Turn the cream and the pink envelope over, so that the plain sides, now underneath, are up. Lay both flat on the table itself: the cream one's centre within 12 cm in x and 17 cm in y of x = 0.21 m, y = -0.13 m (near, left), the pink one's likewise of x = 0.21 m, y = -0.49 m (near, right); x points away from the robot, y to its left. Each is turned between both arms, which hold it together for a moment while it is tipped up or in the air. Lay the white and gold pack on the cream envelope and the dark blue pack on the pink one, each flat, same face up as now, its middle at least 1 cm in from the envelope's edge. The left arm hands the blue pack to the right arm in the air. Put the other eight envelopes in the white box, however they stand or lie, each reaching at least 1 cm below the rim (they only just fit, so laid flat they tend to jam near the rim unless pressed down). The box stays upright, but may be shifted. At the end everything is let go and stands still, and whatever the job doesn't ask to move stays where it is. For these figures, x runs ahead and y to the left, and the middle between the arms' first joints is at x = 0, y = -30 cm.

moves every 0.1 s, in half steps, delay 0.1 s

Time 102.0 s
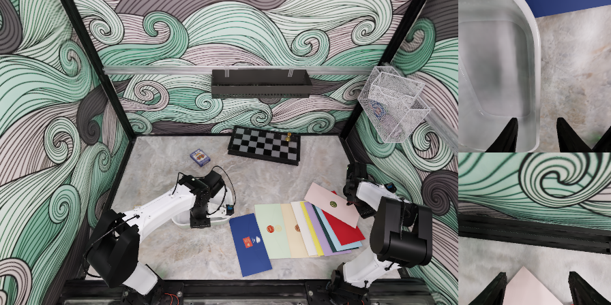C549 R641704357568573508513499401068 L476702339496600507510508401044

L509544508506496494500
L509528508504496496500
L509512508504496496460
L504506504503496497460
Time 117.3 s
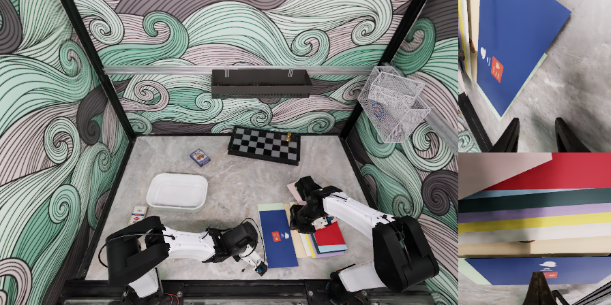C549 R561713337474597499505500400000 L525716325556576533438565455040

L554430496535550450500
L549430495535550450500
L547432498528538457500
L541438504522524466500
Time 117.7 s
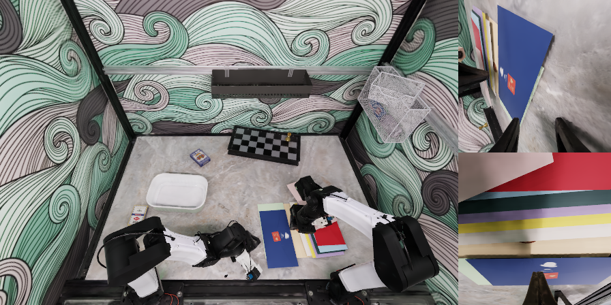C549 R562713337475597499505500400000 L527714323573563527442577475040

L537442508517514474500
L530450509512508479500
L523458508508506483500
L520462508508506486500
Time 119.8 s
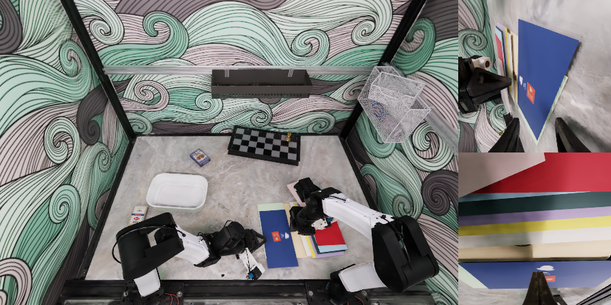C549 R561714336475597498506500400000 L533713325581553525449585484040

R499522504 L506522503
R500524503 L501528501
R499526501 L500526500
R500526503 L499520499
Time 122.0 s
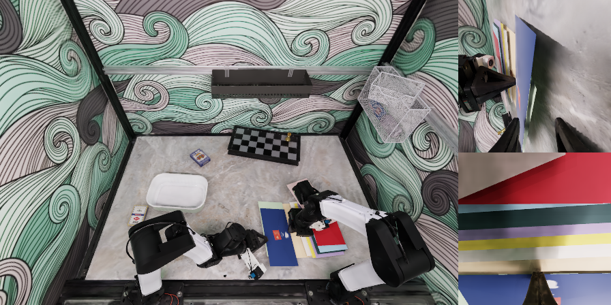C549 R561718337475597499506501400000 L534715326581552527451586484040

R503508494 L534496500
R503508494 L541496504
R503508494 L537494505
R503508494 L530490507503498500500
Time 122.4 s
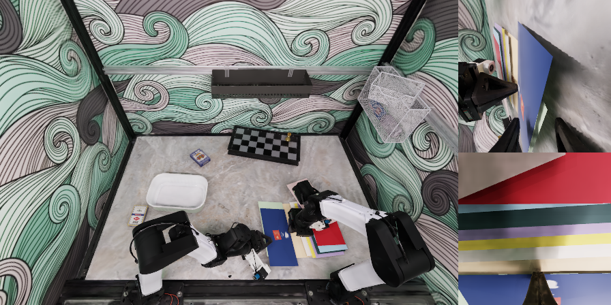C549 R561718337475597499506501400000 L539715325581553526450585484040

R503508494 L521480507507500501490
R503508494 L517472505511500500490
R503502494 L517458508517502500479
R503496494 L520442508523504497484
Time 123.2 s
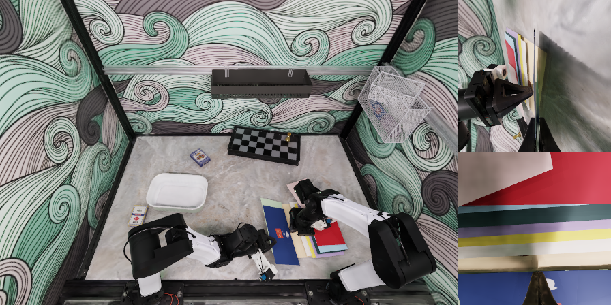C549 R563715337475597499506500400000 L543708324582550528450586494003

R527430495514482477508 L496496507504500504500
R524434493518476470511 L486466512503484503500
R521434493518476467500 L476438513503470500497
R518444498515480473500 L472430515503466500497
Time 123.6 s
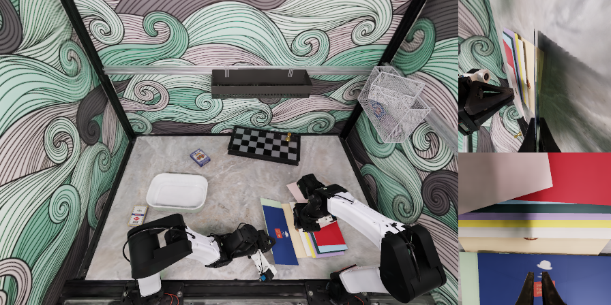C549 R565706337485599505515507401013 L542707324579552532447585493003

R514446500517482471507 L461422529503460494497
R508444500518480470507 L445426545503456491497
R504446499518482473500 L447436546500458492497
R503442503521484473507 L440438548501458490497
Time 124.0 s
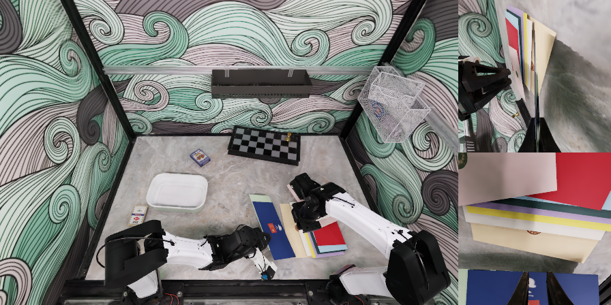C549 R564701337497599511528511405020 L535699326573552545449585485003

R501442501521486470507 L436440552503454489497
R500446503519488474500 L438446549503458489497
R500444506521488473507 L431446556503456489497
R501444504522488471507 L424446560501454487497
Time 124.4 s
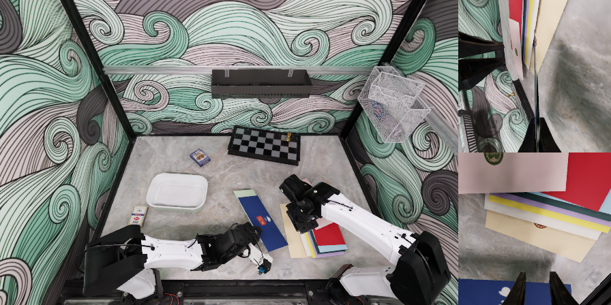C549 R562695337507598519538515409030 L527694331564551558454585476003

R501448504521490473500 L430450555503458489497
R501446504519490471500 L427450555504456487497
R503446506519490469500 L424454555504454487497
R503450506519490471500 L429458550504458487497
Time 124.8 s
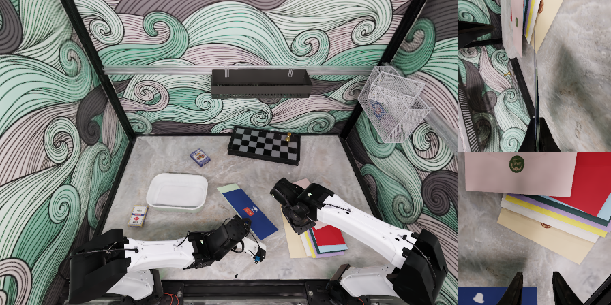C549 R559690337517594529549518415033 L517691338552550569461586467003

R503446506522488471500 L424454552504456487497
R506444506522488469500 L420454553504454487497
R503446506521488473500 L427456549505458489497
R502444507522488471500 L426454551507456487497
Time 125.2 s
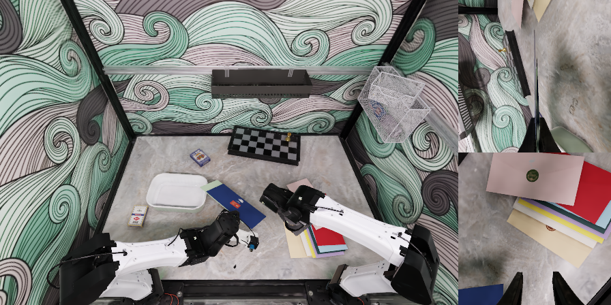C549 R556685337524590537557518420033 L507689344540550577468586461003

R504442507522486469500 L422454552505456486497
R503444506522488471500 L430452549505458486497
R504440507522488471500 L426450551508456486497
R504438507525486469500 L426450551510456484497
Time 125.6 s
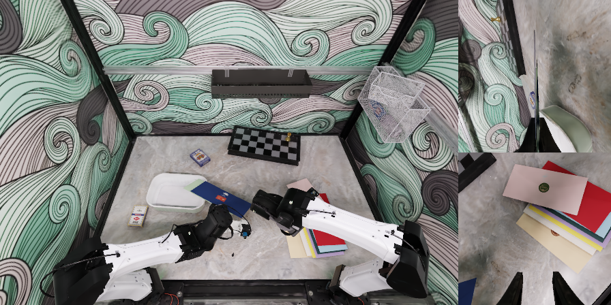C549 R553680337531582548567517428033 L495689350523551583478586454003

R504440507522488471500 L433446549510460484497
R509454506504464459500 L431444550511458483497
R517464505487448448500 L436446549513460484497
R517470505478436442500 L436448549513460484497
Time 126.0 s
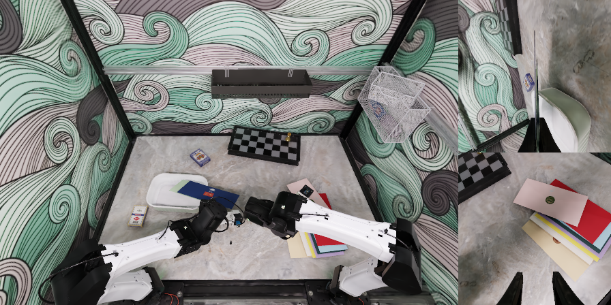C549 R552676337536576555578508438033 L484688356507551586488586450003

R513472504481450454500 L455452537513470487497
R510474504482454458500 L465456533513476487497
R510474504484456462500 L469460532511478489497
R509474503485458463500 L466462532511478489497
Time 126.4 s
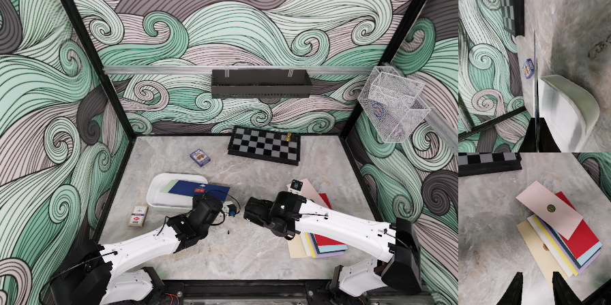C549 R553676337537575555590486459033 L478688360498550587496586450003

R509474503487462468500 L469462532511478489497
R509474503490468473500 L475460529513482490497
R509476503491472475500 L479460527513482490497
R509476503494474477500 L481458526513484490497
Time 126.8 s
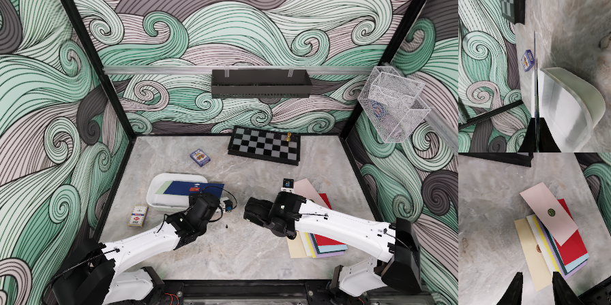C549 R553676337537575555593472476033 L474688362492550586500586450003

R509476503493476479500 L482458527513484490497
R509476503494476480500 L479458527511484491497
R509476503480448458500 L485458524513486493497
R509476503465420435500 L489460520513490493497
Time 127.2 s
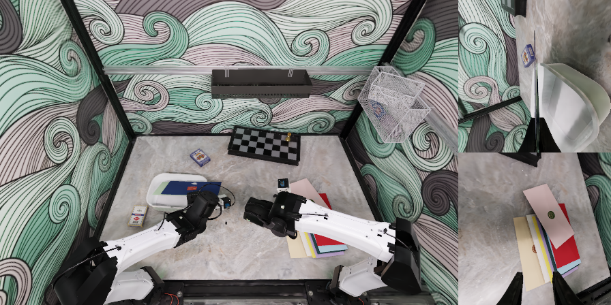C549 R553676337537575555592462490033 L472688363488550586503586450003

R509476503471432444500 L493460518513492493497
R509476503481454462500 L495458517513492493497
R509476503493476479500 L495460517513492493497
R509476503498486487500 L495460517513492493497
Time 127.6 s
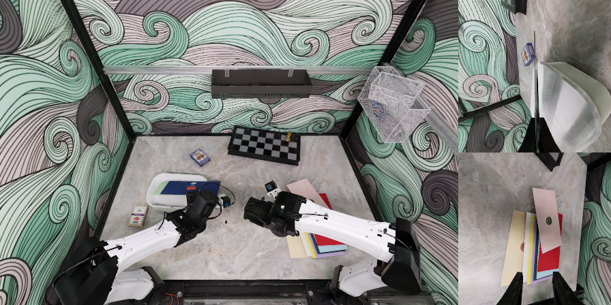C549 R553676337537575555582445519033 L471688363488550586504587450003

R507476504501492493500 L496464516510494493497
R507476504503496494500 L497472511508496494497
R506478503 L500480506507498496497
R504484501 L501488501
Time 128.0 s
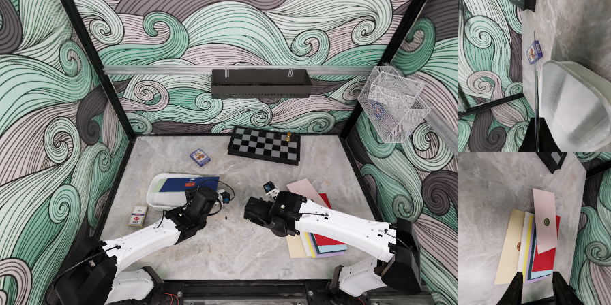C549 R553674338538574556578442523033 L471685365486547587507588453003

R506492500 L500490500
R503496500 L503494500
hold
hold
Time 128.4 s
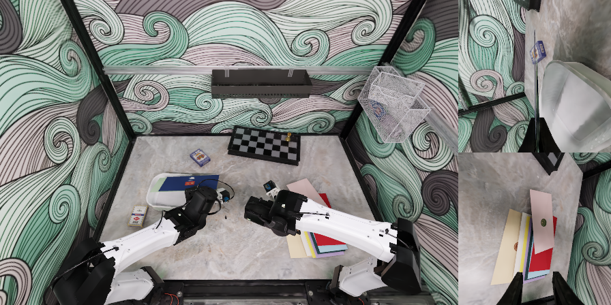C549 R554673338539573557577441523033 L471683365486546588508589455003

hold
hold
hold
hold
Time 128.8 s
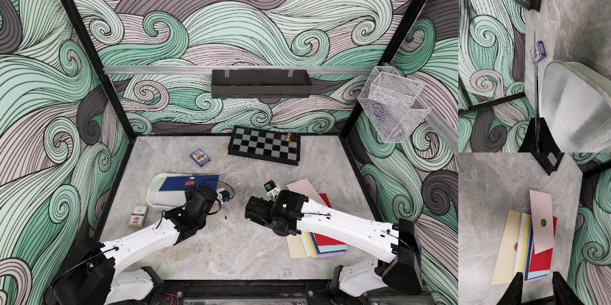C549 R554673338538573557578441523033 L471683366486546588508589455003

hold
L486522503498500484497
L473542507497498466497
L468566505497498460497
L475580503494502460497
L496554504481506473520
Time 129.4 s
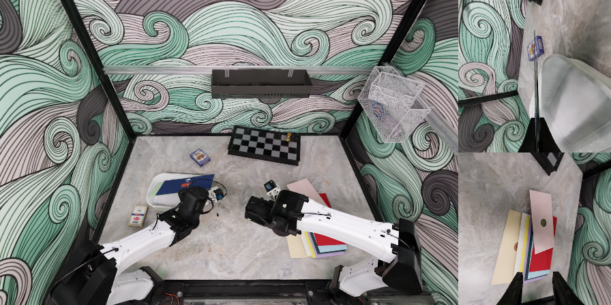C549 R554673338538573557578441523033 L464690366489548587523586455003

L504526510466506486520
L509510508455506498532
L501516501445506505519
L491542480434506511522
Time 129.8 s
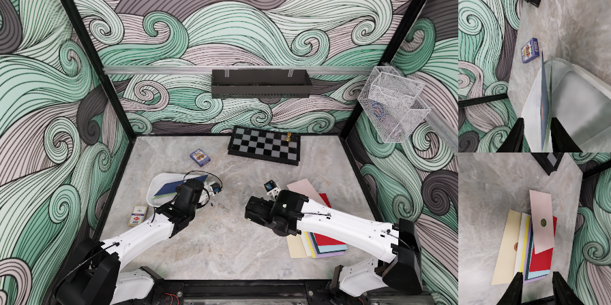C549 R554673338538573557578441523033 L465686372493558581528579446039

L484562465425506517513
L484570451422504517506
L484570439424504515500
L482570427424504515500
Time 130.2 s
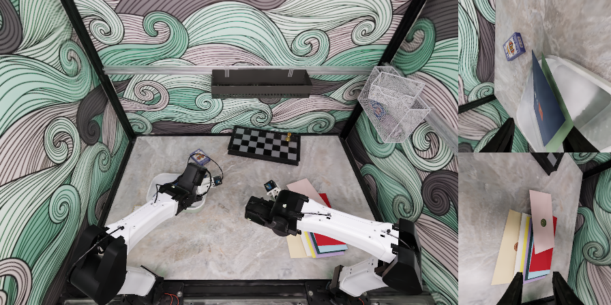C549 R554673338538573557578441523033 L465690372489577563524563426052

L479568418425502517500
L482526421434494500500
L485484424443486484500
L509460436453478471500
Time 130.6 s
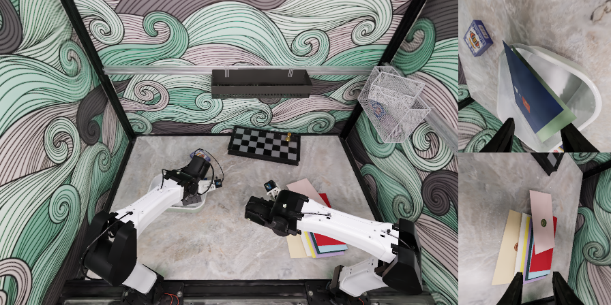C549 R554673338538573557578442523033 L463691367487590541525543413052

L537462441454476464500
L567490448451476464495
L581516454449474464495
L562534454454480475500
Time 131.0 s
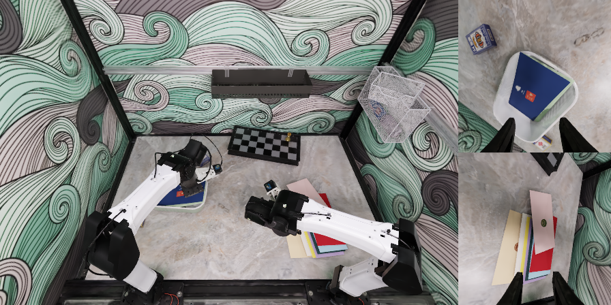C549 R554673338538573557578442523033 L471681367500595531543528414047

L566532458457480472500
L573524468460478469500
L562518474466484475500
L570524474466482472500
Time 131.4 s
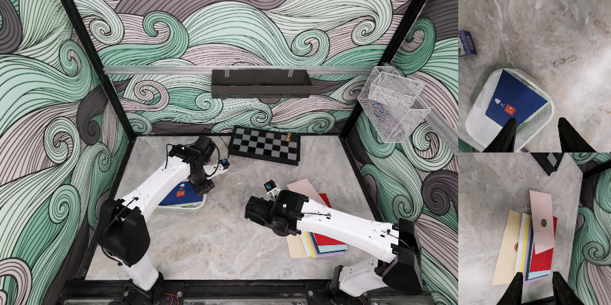C549 R554673338538573557578442523033 L481683367511597521554512417047

L577526472463480469500
L566524475467484476500
L572526478466482472500
L579528479464480468500
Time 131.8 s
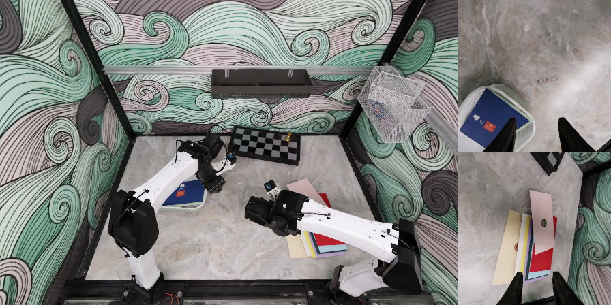C549 R554673338538573557578442522033 L490685367521597513563497422047

L565524482470484474500
L576526485468484472500
L583526486467480468500
L569522486471486472500
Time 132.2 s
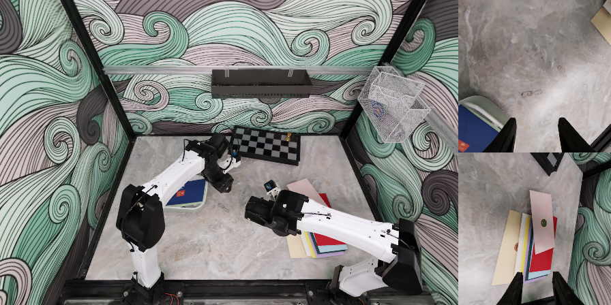C549 R554673338538573557578442522033 L500686368533594508569481430047

L575526486470484471500
L583524489467480468500
L572522489473486474500
L579524490470484471500
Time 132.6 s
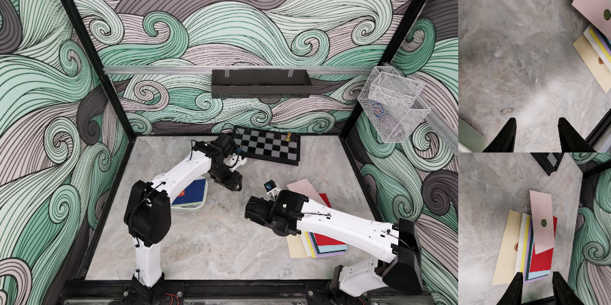C549 R554673338538573557578442522033 L509688369544590505572468438047

L585524490470482468500
L571520491473486474500
L578524492471484469500
L583526495470482468500
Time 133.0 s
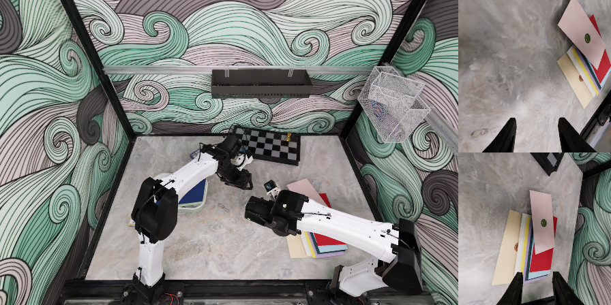C549 R554673338538573557578442522033 L521690370556583503572453450047

L568526493473486474500
L573536490470486471500
L580540489468484469500
L563540486471488475500
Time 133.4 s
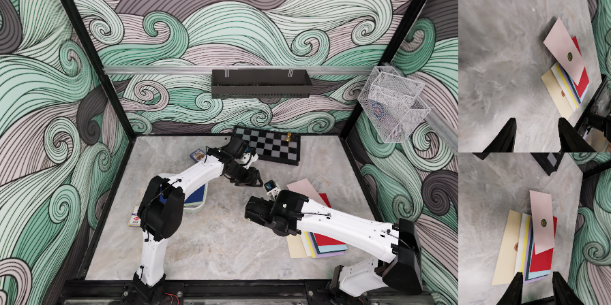C549 R554673338538573557578442522033 L530690372566575504570440460047

L571544488470486474500
L578544492468482469500
L562540491474488475500
L569548492471486472500
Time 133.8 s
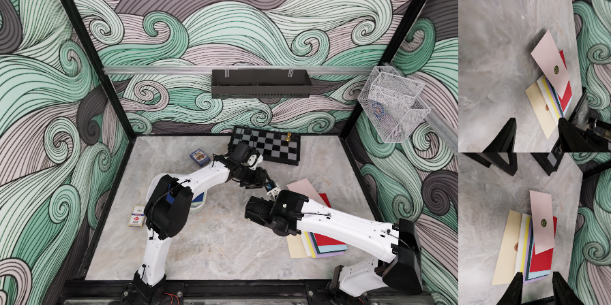C549 R554673338538573557578442522033 L541693373575565505564428473047

L575548495471484469500
L559544494474488475500
L561548492474488475500
L558542492477488475500
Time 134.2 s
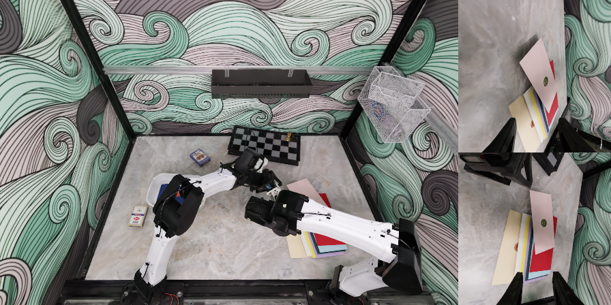C549 R554673338538573557578442522033 L551697375583555507556418486047

L556542494478488476500
L541542490483494483500
L532544490484494487500
L527542493486494489500
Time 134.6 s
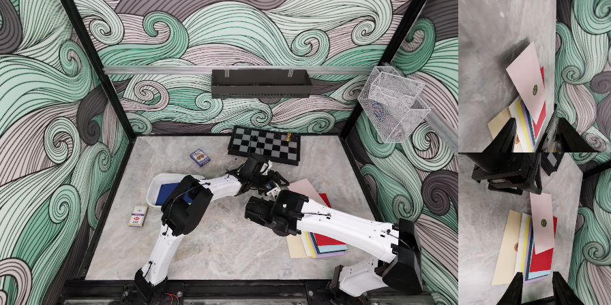C549 R554673338538573557578442522033 L559699376589545510545411496047

L524546493487494490500
L521552490487496493500
L518552487487498496500
L517550488487498496500
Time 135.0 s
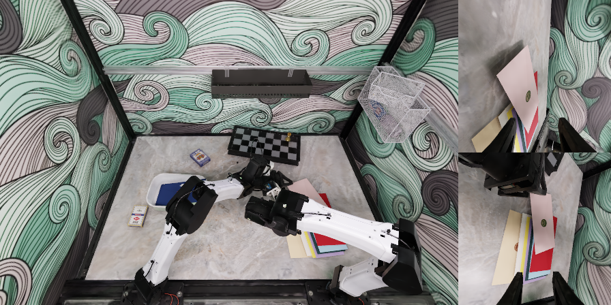C549 R554673338538573557578442522033 L563699377591540513540408501047

L517548488489498497500
L517548488490498496500
L513544487493500499500
L508540489494502500500
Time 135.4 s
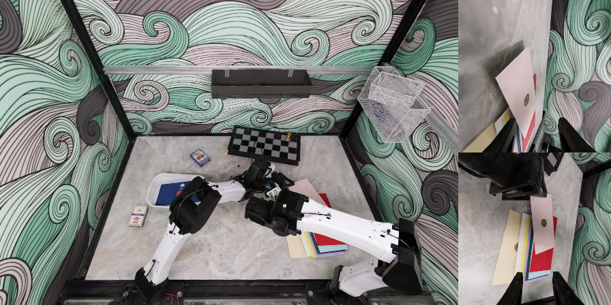C549 R554673338538573557578442522033 L565701377592537514536407505047

L503538489494502503500
L500538489496504504500
L500540486496504504500
L500540486496504504500
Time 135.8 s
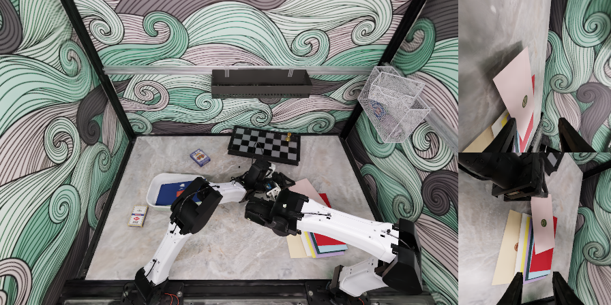C549 R554673338538573557578442523033 L566702377592535515535406506047

L500538486496504504500
L498528487496504504500
L498516490
L498506493
